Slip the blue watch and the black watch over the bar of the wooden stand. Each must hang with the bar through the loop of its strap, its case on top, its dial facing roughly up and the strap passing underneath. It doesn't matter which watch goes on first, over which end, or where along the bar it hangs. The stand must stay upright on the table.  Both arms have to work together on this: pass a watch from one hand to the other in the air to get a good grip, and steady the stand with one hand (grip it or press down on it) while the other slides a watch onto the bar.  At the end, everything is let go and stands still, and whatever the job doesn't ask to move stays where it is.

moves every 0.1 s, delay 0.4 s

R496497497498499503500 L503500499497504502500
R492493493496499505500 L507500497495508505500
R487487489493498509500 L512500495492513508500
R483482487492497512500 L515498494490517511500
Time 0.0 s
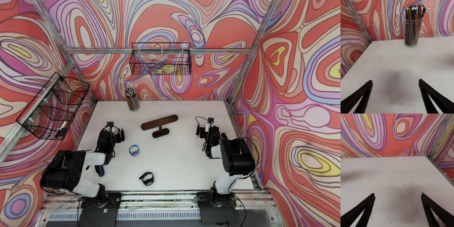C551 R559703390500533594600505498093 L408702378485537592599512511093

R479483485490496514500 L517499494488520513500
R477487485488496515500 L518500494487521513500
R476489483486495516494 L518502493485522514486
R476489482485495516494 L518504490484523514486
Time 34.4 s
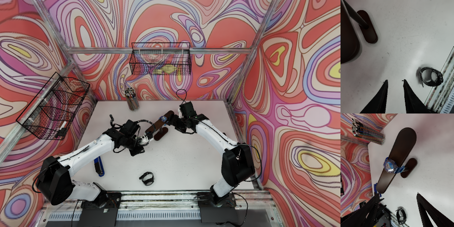C551 R500680373441571538573567489074 L458697340533593515546498411030

R499469495508503521500 L504491479496493500500
R500472494507502519500 L505492480496494500500
R501473494507502517500 L506491483496494499500
R499473496508501514500 L506489490498495497500
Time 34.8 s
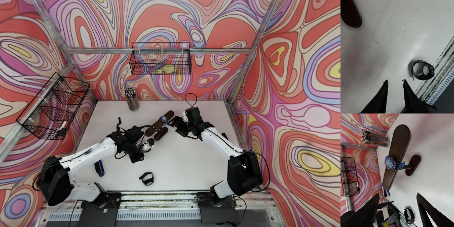C551 R502679370432560542559579483074 L457700330522597506550494414029

R500475496508500512500 L507490492499496496500
R500476496508500511500 L508491493499497496500
R502478496507500510500 L509491492499498496500
R502479495507500510500 L509491492499498496500
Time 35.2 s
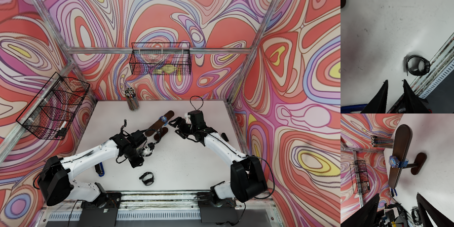C551 R502677369426550545547586481074 L456702324515599500555492417029

R502479495507500509500 L509491492499498496500
R502479494507500509500 L509491492499497496500
R501479495507499508500 L509491494499498495500
R501480496508499507500 L510490497500498494500
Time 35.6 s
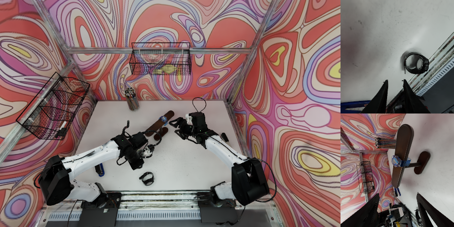C551 R503676368424545547540589480074 L456703321512599497557491418029

R501481497508499505500 L510489499501498494500
R500482496508499504500 L511488500502499493500
R501482496507498504500 L511488500502499493500
R501482496507498504500 L510488501502500493500
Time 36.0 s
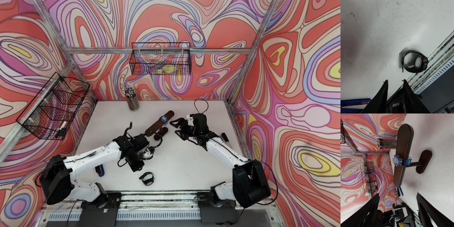C551 R503676368422541548535591479074 L455704318509599494559490420029

R500485497506498503500 L511488501502500493500
R500491499504499502500 L510488501502500493500
R499498499 L510488502502500493500
L508490503502500494500
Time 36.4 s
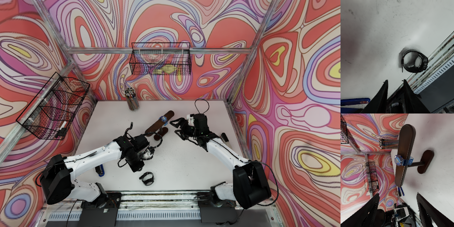C551 R503674367422538549533592481074 L455704318508599494560490420029

L507493503502500496500
L505496504
L503498503
L502499502
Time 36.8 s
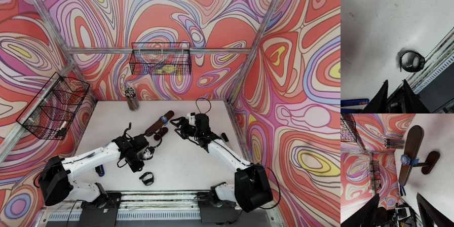C551 R503671367420534549531594485074 L457702317512599495559488420029

hold
hold
hold
hold
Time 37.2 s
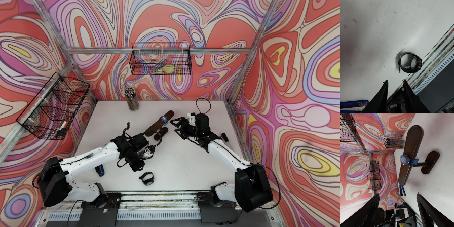C551 R503671367420534549531594485074 L458701318514599496559488420029

L504511498498502503500
L509522495496505505500
L512536493495506507500
L512544493494507508500
L507535496496504506500
L502535495498503505500
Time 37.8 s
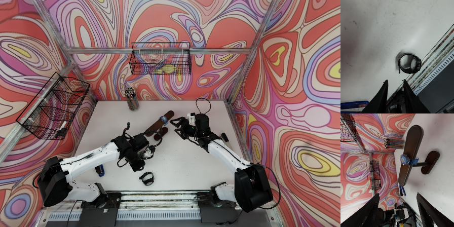C551 R503671367420534549531594485074 L459702318514599495558488419029

L499535494499501504500
L497534494499501503500
L496531495499500503500
L495521498
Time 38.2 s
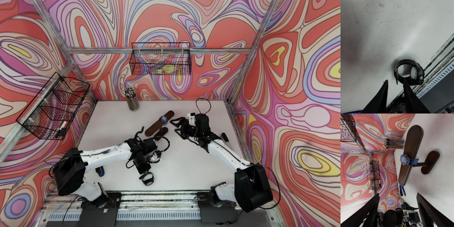C551 R503671367420534549531594485074 L464712316508599490553487416029

L496514498
L494511497499500503500
L492511496498500504500
L490511495498500505500
